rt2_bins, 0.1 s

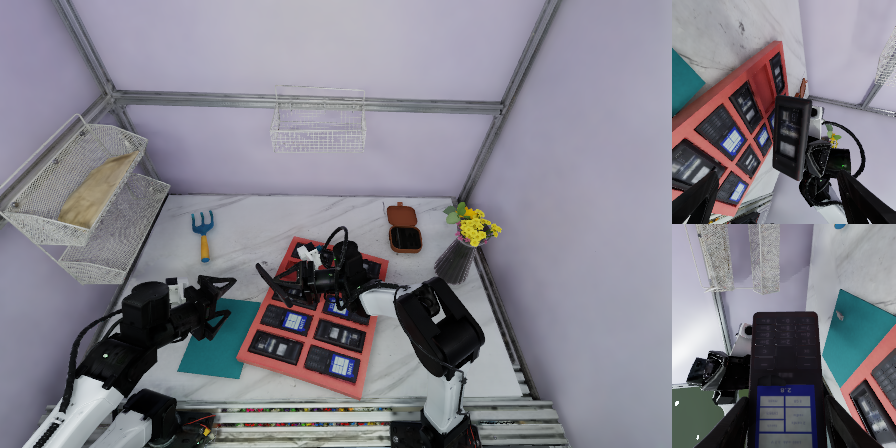R 291 71 163, -9 99 -14, 3 -13 -99, 55. L 235 184 196, 70 -54 -46, 41 -23 88, 92. Camera -98 -54 862, 65 0 -76, 3 -100 3

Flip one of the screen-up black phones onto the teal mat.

0 123 130 133 132 140 131 146 127 123 134 121 116 125 6
